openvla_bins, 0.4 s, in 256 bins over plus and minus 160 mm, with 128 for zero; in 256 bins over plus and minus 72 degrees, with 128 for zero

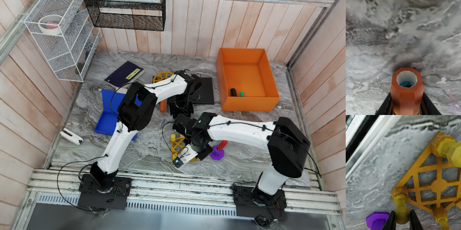R 95 157 880, -1 50 87, -64 -67 38, 19. L 37 25 1005, 0 66 75, 100 -7 7, 29. Camera 894, 1 -52 -85

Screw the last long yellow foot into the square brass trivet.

128 128 127 128 164 190 37 128 128 128 128 128 128 0
